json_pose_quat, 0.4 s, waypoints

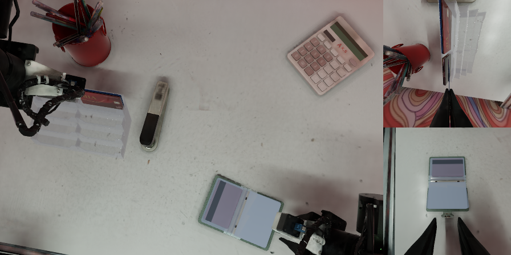R 173 -182 45, 12 62 -77, 98 -21 -2, 38. L 338 317 177, 17 1 -99, -99 -1 -17, 0. Camera 158 -5 817, 23 6 -97, 18 -98 -1
{"right": {"position": [0.173, -0.182, 0.045], "rotation": [0.216, -0.735, -0.589, -0.258], "gripper": 0.038}, "left": {"position": [0.338, 0.317, 0.177], "rotation": [0.063, -0.709, 0.700, -0.058], "gripper": 0.000}}

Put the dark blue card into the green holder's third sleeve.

{"left": {"position": [0.306, 0.221, 0.186], "rotation": [-0.128, -0.810, 0.572, -0.004]}}
